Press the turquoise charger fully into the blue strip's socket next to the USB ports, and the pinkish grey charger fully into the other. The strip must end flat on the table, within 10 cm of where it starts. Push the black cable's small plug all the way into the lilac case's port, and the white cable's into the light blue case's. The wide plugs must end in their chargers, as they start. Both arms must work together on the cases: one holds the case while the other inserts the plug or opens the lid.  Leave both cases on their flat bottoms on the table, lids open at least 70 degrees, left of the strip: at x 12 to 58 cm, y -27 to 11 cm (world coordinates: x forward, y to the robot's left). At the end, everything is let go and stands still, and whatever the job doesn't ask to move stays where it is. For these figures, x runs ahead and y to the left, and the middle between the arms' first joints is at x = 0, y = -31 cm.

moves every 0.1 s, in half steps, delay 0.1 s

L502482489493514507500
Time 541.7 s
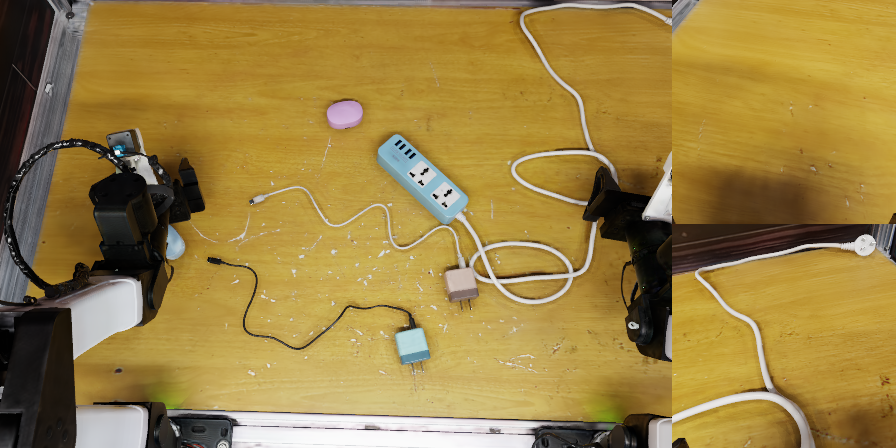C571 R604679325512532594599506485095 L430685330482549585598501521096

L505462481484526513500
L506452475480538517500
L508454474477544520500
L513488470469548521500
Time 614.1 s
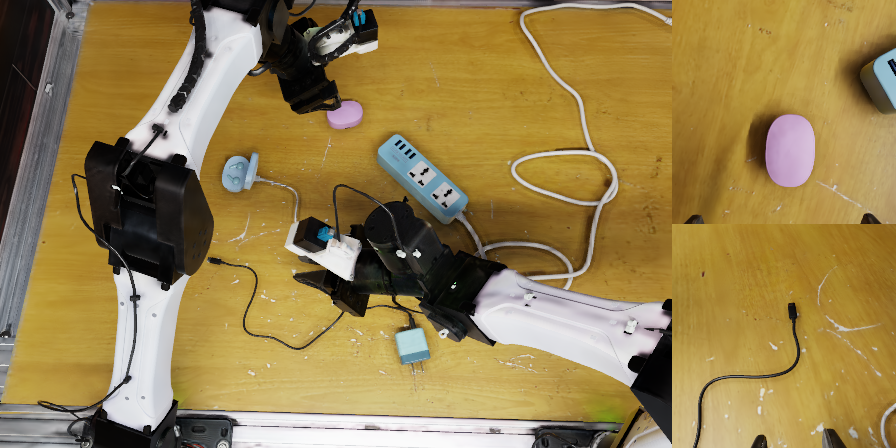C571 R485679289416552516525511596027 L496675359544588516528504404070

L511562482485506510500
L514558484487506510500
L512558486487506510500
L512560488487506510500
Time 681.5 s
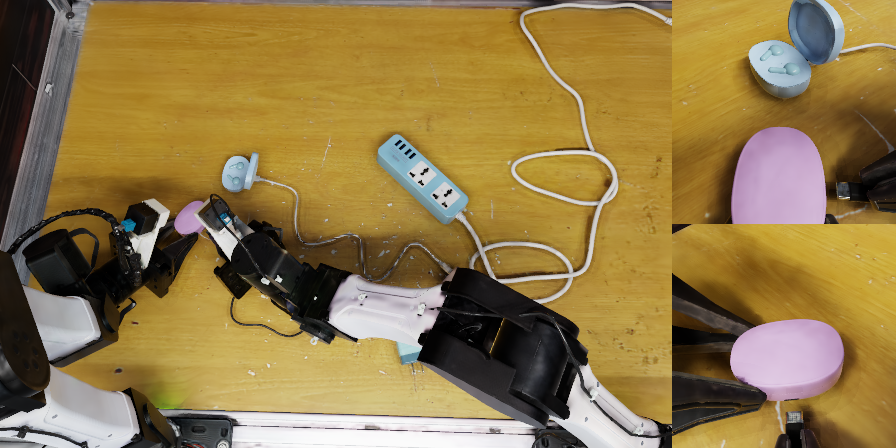C571 R452696306429546553564510576008 L441696310555542572580498440037

hold
hold
R498502498
R496504499
R498504498
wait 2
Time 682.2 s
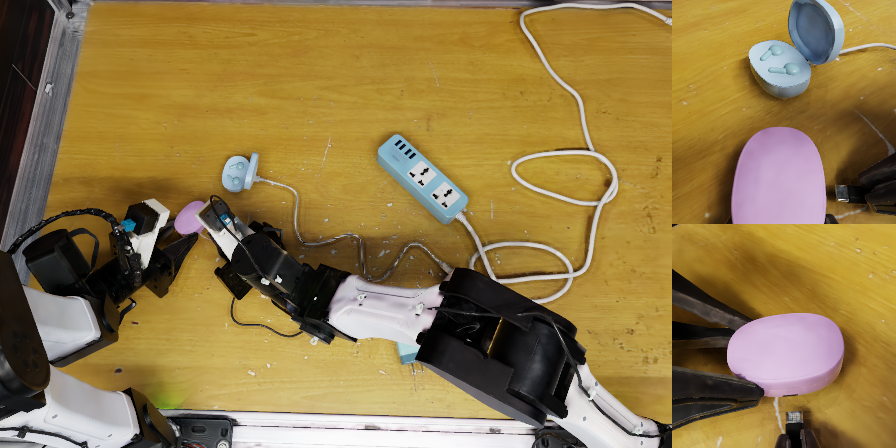C571 R452697306429546553564510576008 L441696310555542572580498440037

R496498499
hold
hold
hold
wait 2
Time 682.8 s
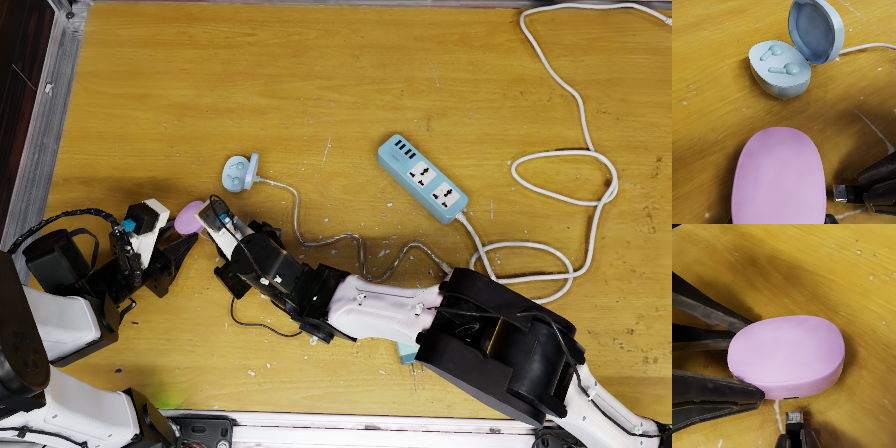C571 R451697306429546553564510576008 L441696310555542572580498440037

R498502500
R498502500500498498500
R496502501
R496502501
R496504501
R496504501
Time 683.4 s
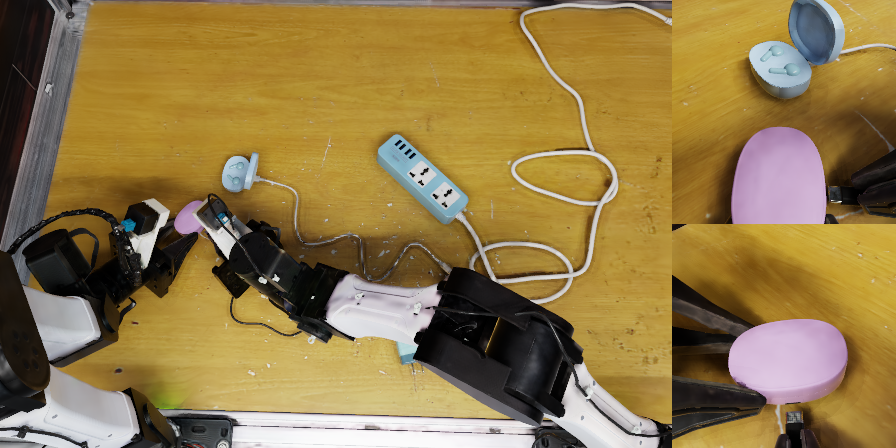C571 R451697306429546553564510576008 L441696310555542572580499440037

R494502501 L502500498
R494500503 L504500497
R494498503500498500500 L507500495500502498500
R494494503 L509500492
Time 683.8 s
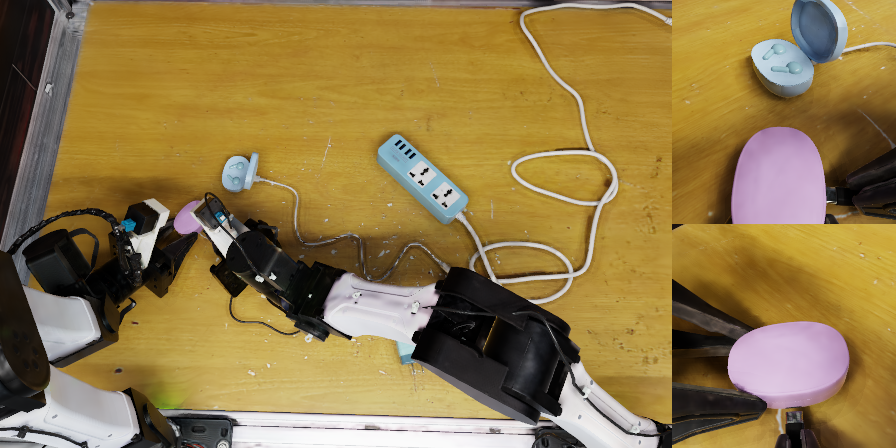C571 R450697307429546553564510576008 L441696310554542572580499440037

R495492505 L513500492499506494500
R495490507 L517500489499506492500
R500500500500500500500 L500500500500500500500
hold
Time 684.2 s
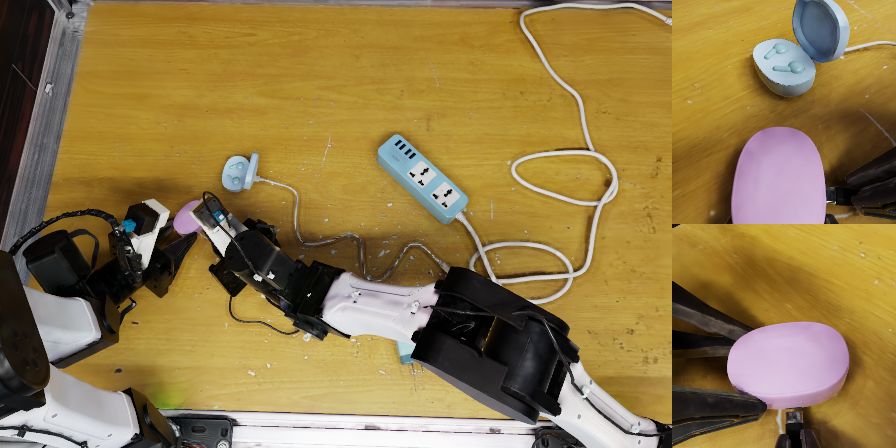C571 R450697307429547553564510576008 L441696310554542573580500441037

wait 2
R493490509503500504500 L513500492497506494500
R489480518503500506500 L526502484496512488500
R484468527506502509500 L536502474496518485500
R483460533506502511500 L547502466493522479500
